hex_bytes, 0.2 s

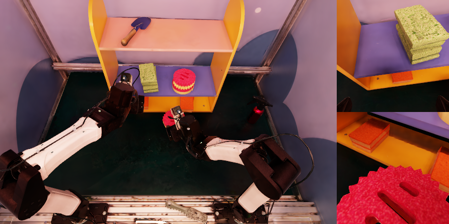R 54 758 464, -34 52 78, 89 -10 45, 84. L -143 622 503, 4 51 86, 99 8 -10, 96. Camera 857, 2 82 57, 100 -3 0

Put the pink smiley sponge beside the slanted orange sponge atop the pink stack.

90386177A6F884786847E7507A17837B27BD833050
